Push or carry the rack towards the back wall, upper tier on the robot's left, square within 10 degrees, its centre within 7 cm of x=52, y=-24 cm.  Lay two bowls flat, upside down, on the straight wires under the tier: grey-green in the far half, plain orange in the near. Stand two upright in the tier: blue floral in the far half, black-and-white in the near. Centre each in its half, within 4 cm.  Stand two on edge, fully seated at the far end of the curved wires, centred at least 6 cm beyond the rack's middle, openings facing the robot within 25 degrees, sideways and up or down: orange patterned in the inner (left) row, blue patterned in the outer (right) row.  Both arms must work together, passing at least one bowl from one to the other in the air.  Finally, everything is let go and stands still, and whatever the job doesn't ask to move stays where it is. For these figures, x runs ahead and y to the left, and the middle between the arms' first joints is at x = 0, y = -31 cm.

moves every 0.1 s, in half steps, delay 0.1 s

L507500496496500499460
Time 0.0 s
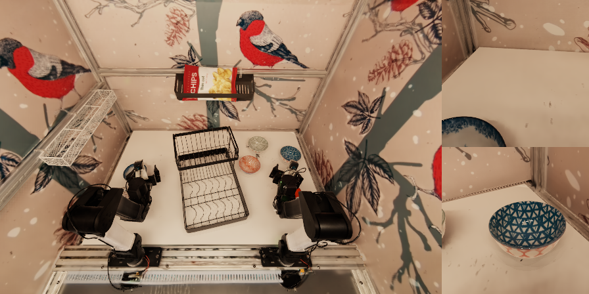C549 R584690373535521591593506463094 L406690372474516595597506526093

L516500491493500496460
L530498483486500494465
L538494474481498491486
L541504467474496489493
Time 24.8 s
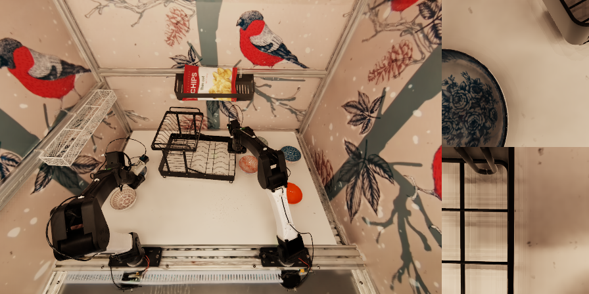C549 R524708413500594535600502495003 L402698363506586551585522452039

R493498496499488496498
R494498495499492496498
R496498495
R498498494
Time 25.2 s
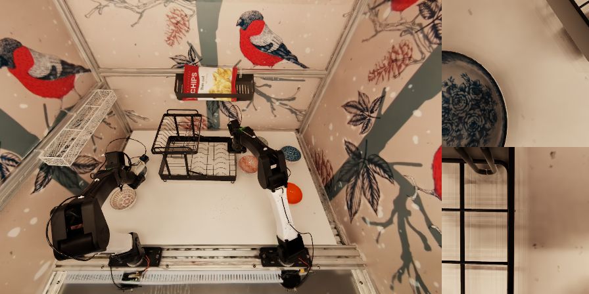C549 R523708413498593535600502501003 L402698363507586551585522452039

R498498494
R498498494
R498498494 L498510509
R498498494 L499518519
R500498494 L500528527
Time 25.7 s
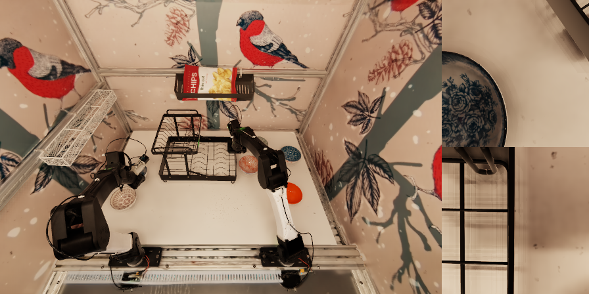C549 R523708413498593535600502501003 L402699363507586551585522451039

R500498494 L498528530
R498498494 L496522528505496503500
R499498496 L495518524507496502500
L495514518505496503500
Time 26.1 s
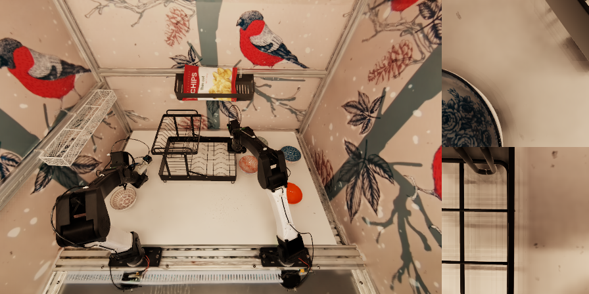C549 R523708413498594535600501501003 L403704367508586550584521450039

L493516512503496503500
R502496501 L495516512
R502496501 L495516510
R502498501 L492518509
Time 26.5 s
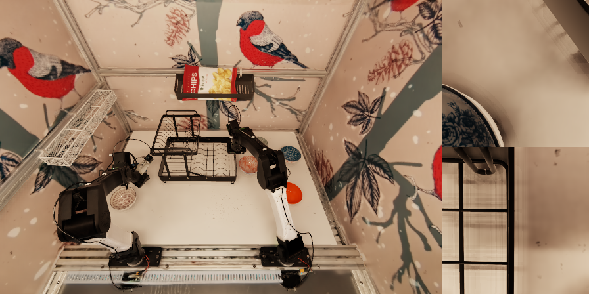C549 R522708413499594535600501502003 L403706369508585552584522450039

R502498501 L492516507
L492512502
L492508500
L493504498
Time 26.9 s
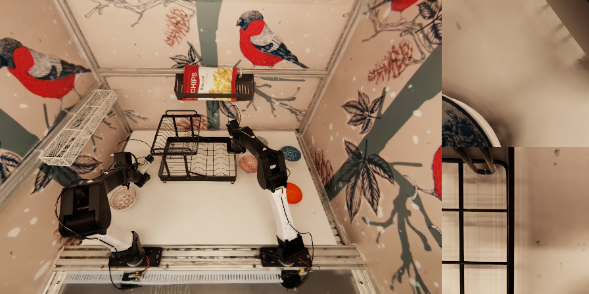C549 R522707412499594535600500502003 L403708371508585552584523450039

L493504498
L493506496
L493506496
L494506495
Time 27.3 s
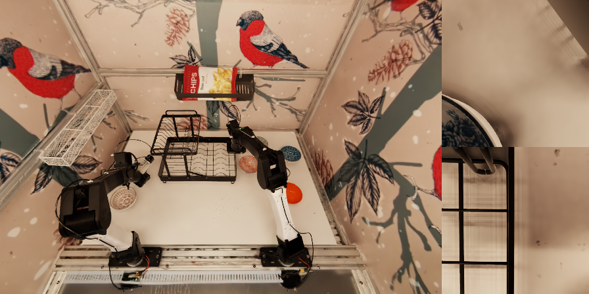C549 R522707412499594535600500502003 L403708371507585552584523451039

L495504497
hold
hold
hold
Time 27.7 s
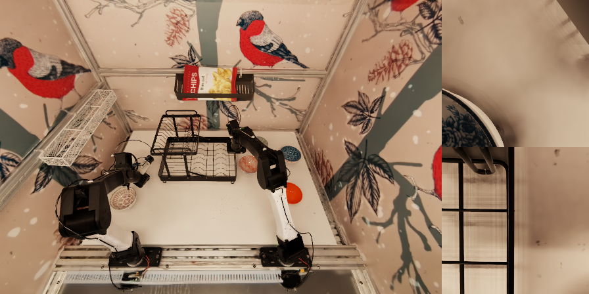C549 R522707412499594535600500502003 L402708370506585552584523452039

hold
R502500501501500502532 L500500500499500498461
R502500501501500502532 L500500500499500498461
R500498508503504503521 L502500499499500498482
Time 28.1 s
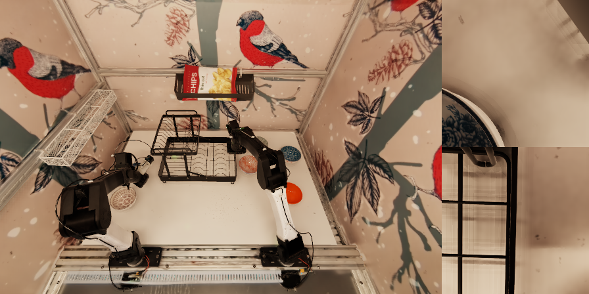C549 R522708411500594533600498505023 L402708371506585552584524452012

R503496516506510507500 L503500497499500498494
R503496518507512508500 L503500497499500498494
R503496516506510507500 L503500497499500498494
R499494513506510507500 L503494497
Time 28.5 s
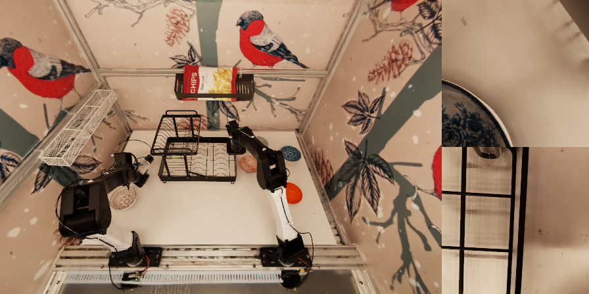C549 R522708410500595532600498506034 L402708371506585552585524452006

R498492509504506505500 L503490497
R501484502503504503500 L501470504
R501476496 L498450509
R500466492 L492424521503502495494
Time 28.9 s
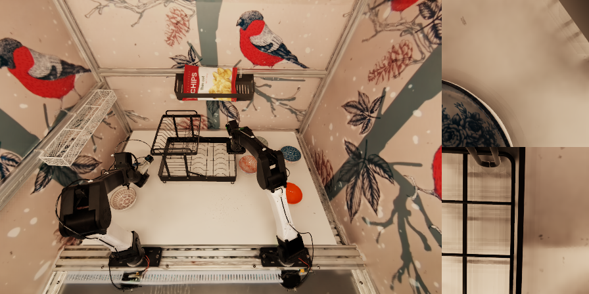C549 R522708411499594534600499503034 L402708370506586551585523452006

R501454489 L486400537508502493494
R502450487 L483392549513502494494
R504444486 L483388549515504496494
R502442485 L488394539513506494494
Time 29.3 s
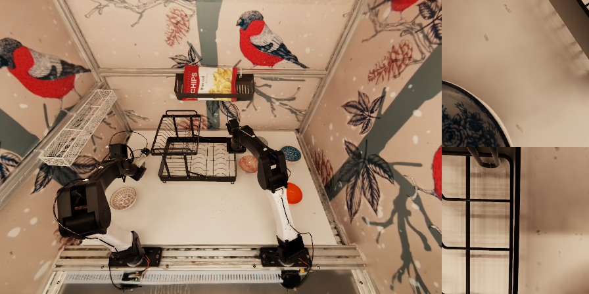C549 R522704411499594534600500503034 L401697374508586551586520453006

R502446485 L492408531511508495494
R501434483502502501500 L500394527513512496494
R501422481504502499500 L507380525516516497494
R500404479506500498500 L519360524518522499494
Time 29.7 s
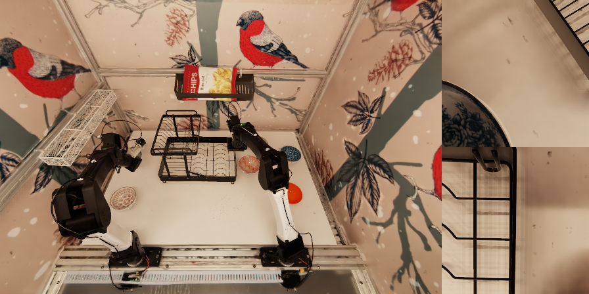C549 R522698410499594535600500502034 L399685379512584554586518452006

R500392477509500495500 L528352525521526502494
R514414483508500491500 L539366520518528505494
R529442492505502488500 L546384516514530506494
R537470498502502487500 L548406513512528507494
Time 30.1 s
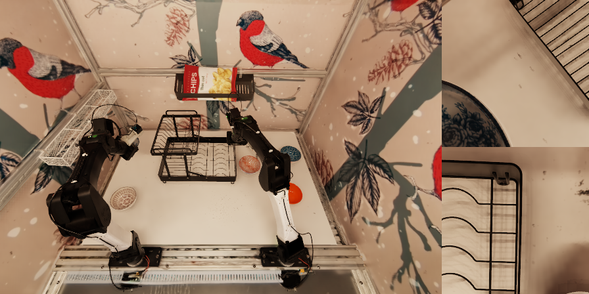C549 R521684410499591541600500503034 L402665383516579559582523447006

R546494509501502483500 L549410511513528509494
R556512519503500480500 L549408511515528510494
R562518528504500478500 L552400514518528511494
R564526534504500478500 L556398515520530511494
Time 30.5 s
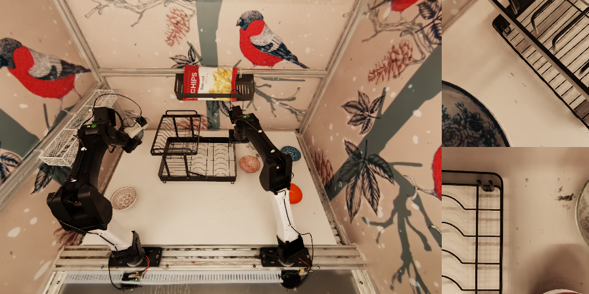C549 R526682411504590543600495502034 L409654384521579558574526438006

R559534537504500478500 L560402514520530511494
R554542536504498478500 L560408512518530511494
R549548534503498480500 L568416512518530511494
R544552531501498481500 L573424514518530511494
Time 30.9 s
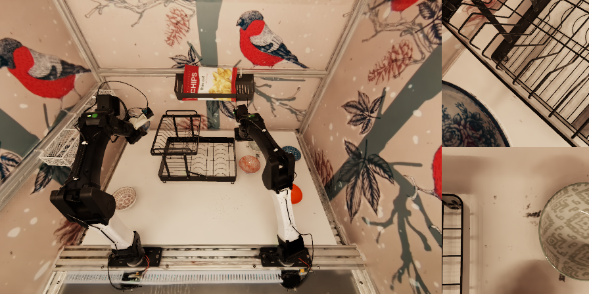C549 R534682416511588546599487500034 L419642387526576559564532430006

R538546531501498483500 L575430514518530511494
R531540528502498485500 L578446517516530512494
R525544522499498488500 L579460521517528514494
R521546517497498488500 L579472521514528513494
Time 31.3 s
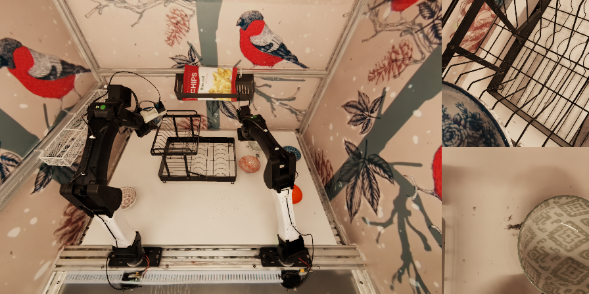C549 R539684419515586549598483500034 L433635389533575557551536422006

R518544511495500491500 L574486525514526513494
R515542508495500491500 L560492528513524511494
R512540505494500493500 L550496527513520511494
R509538504494500493500 L539490528515518508494
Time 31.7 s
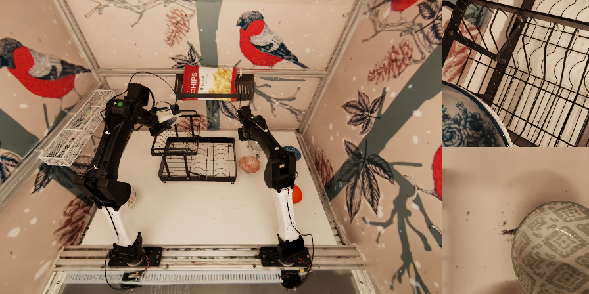C549 R540685420516585550598481500034 L445639392538577551539536415006

R509538504494500493500 L527480521516514506494
R509538504494500493500 L520476519518512505494
R509534502494500493500 L518474518518510503494
R508522500 L518476518518510503494
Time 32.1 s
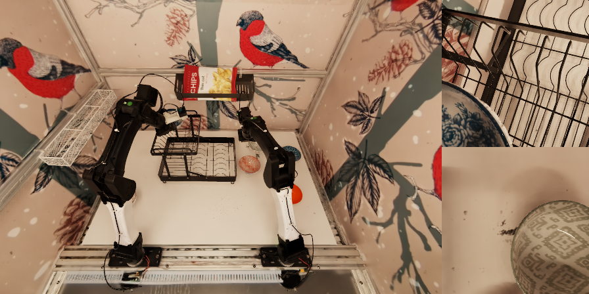C549 R541688421518586548598480501034 L450642394539579547533536413006

R504506501 L518478520518510503494
R501496502 L517478522518510503494
R499494502 L515476523518510503494
R498494501 L515476525517510501494
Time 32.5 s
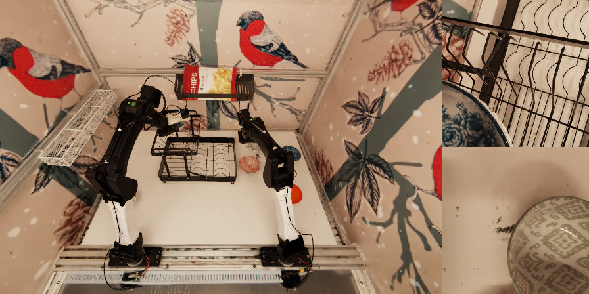C549 R542690421519586547597478501034 L452645394540580545529535411006

R498494501 L514472521517508501494
R498494501 L511468516519508501494
R498496501 L510464512519506501494
R498496501 L505462511518506499494
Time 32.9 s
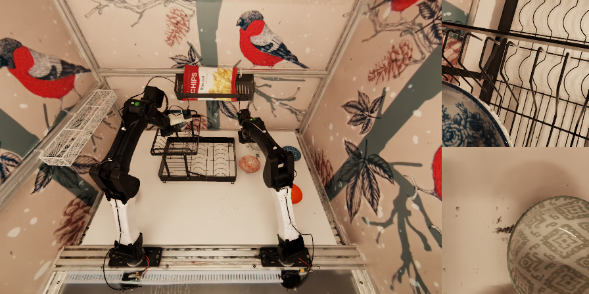C549 R542690421519586547597478501034 L454647396540581544527535410006

R498496501 L505462511518504499494
R500496500 L503462512518504499494
R498496501 L503462512518504499494
R498496501 L503464512516504499494
R498496501 L504466507515504500494
R498496501 L504470505512502499494
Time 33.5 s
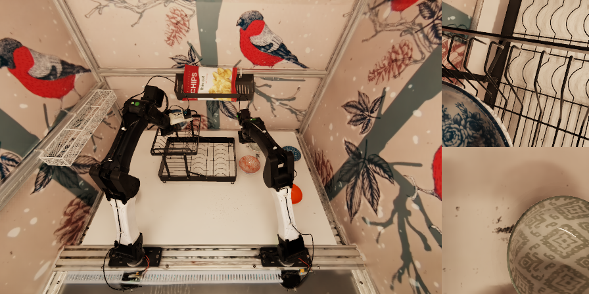C549 R542690421519586547597478501034 L454645397540579546526538411006

R500496500 L502480501508500500494
R500496500 L499490498
R500496500 L499492496
R498496501 L496494495
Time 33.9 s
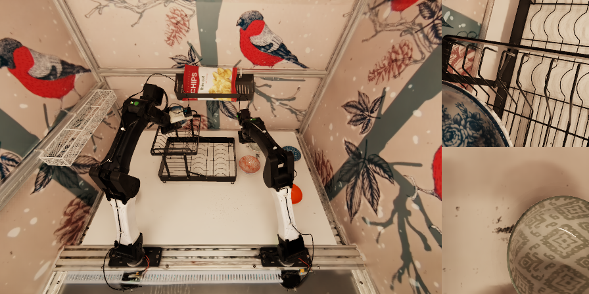C549 R542690421519586547597478501034 L455643398541577549525542413006

R498496501 L496496495
R500496500 L497498497
L498502499
L499506498
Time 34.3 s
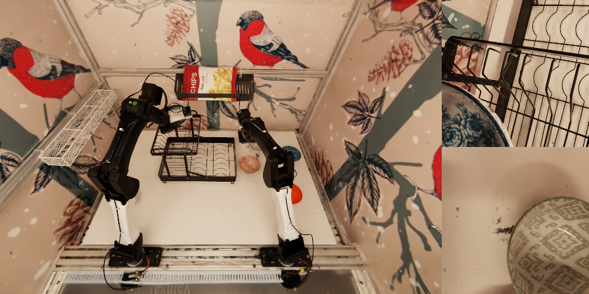C549 R542690421519586547597478501034 L454641397541576550525543413006

L500508500
L500506500
hold
hold
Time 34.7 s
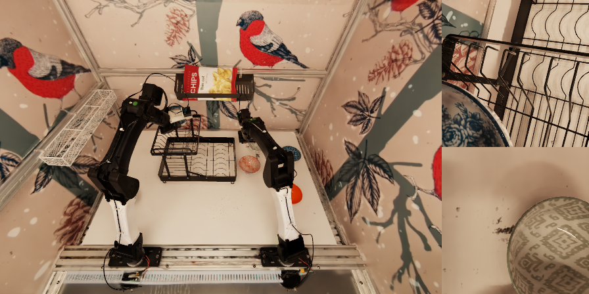C549 R542690421519586547597478501034 L454642397541577550525543413006

hold
R501508502500500500506 L499518511494500500494
R502516506500500500506 L500536521487500499494
R502542514 L499556532481500499494
R505564517 L502580535475502499494
R507580519 L500592527471502500494
